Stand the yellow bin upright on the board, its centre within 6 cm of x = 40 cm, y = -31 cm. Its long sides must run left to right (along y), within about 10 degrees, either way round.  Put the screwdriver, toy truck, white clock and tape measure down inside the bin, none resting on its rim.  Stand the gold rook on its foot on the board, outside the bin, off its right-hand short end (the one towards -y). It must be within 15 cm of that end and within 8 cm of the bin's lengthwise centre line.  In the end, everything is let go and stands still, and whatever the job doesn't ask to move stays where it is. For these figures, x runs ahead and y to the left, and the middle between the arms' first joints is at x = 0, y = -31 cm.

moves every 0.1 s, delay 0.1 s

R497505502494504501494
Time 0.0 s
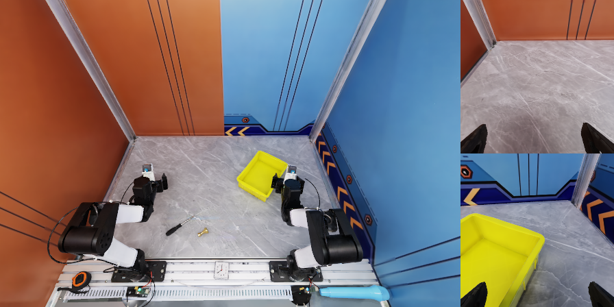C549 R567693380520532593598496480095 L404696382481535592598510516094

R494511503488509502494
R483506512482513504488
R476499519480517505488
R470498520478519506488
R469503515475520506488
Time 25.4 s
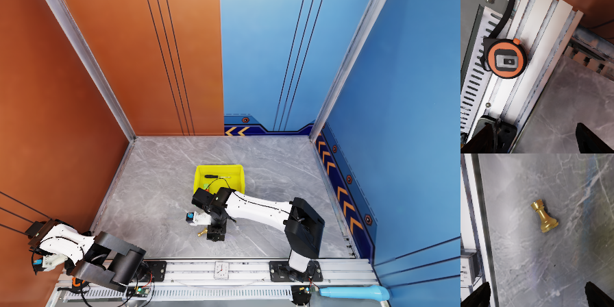C549 R483697314486599499502501600088 L365698289486599491448501586083

R522501419500508487500 L483496464497458503500
R517499435500507491500 L491495479497476503500
R513496451500505495500 L495493488497487502500
R507493475500506499500 L498492494497494502500
R502492489500505501500 L498493495497496501500
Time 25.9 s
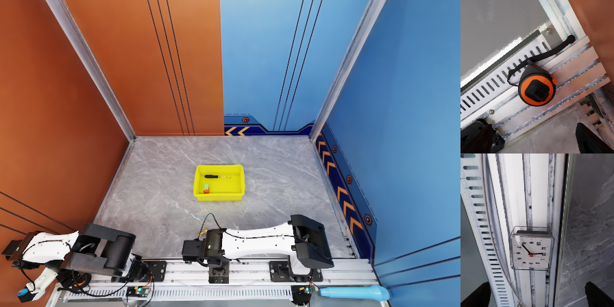C549 R490700286503600500502500600088 L360699279490598485417500556083

R500492497500504503500 L499493495497498501500
R499492497500502503500 L499493495
R498492497500501504500 L500494496
R498491497500501504500 L501496497
R498492497499500504500 L503498498
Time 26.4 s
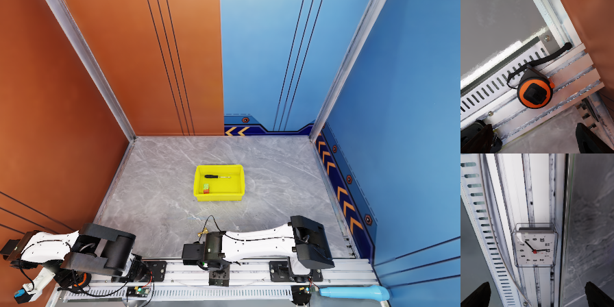C549 R491700285504600501506499600088 L359697278488598483416499555083

R498493498499500503500 L503500499
R498497498
R499499499
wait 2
L492514500501505502500
L485527499501510504500
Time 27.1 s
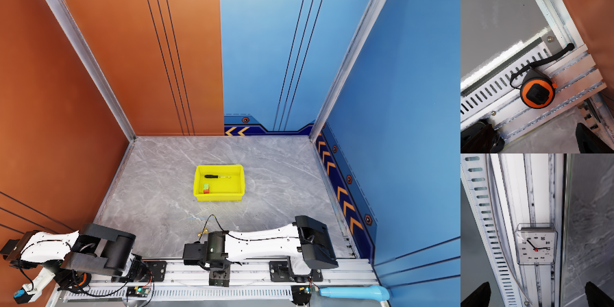C549 R491698285501600501506499600088 L359697278489598482416501555083

L487544497501509503500
L490554497501507501500
L493547499501505500500
L495536501502504500500
L493519502502503502500
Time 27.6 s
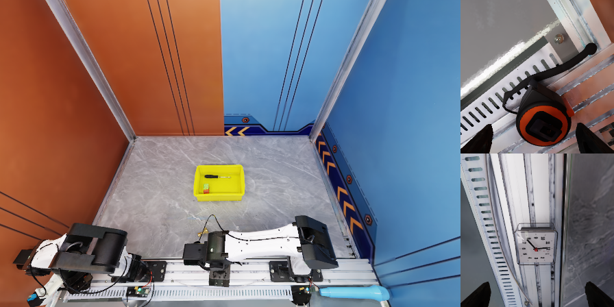C549 R491698285501600501506499600088 L359713276491598482419503559083

L495511502502503502500
L497507503502502501494
L500507503502502500494
L503508503502502499488
L503508503502502498488
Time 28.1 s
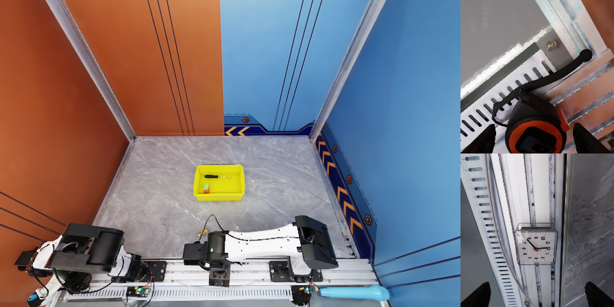C549 R491698285501600501506499600088 L357715276487598482420501560076

L503506503502502498488
L501504502501501499488
L501502501501501500488
L501501501500500500488
L501500500500500500488
